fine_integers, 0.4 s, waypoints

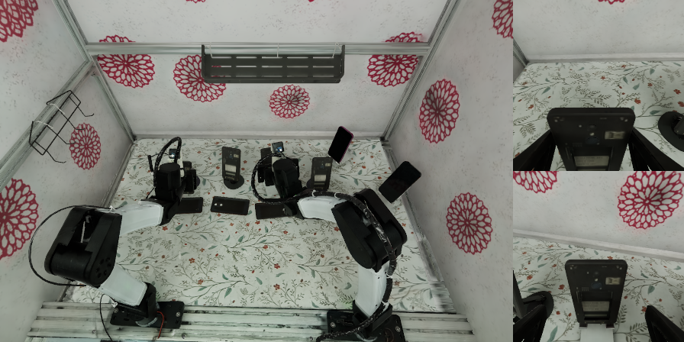R 468 -43 155, 92 25 -31, 26 -97 0, 92. L 428 279 139, 90 14 -41, 11 -99 -9, 70. Camera -148 -35 867, 63 5 -78, 6 -100 -2
46757,-4299,15539,-24078,-3218,-17382,9182,42756,27917,13892,-25277,-602,-16202,6971

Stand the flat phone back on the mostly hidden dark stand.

46786,-4322,15622,-24048,-3183,-17434,9309,44081,27928,17426,-24507,-995,-17760,2864
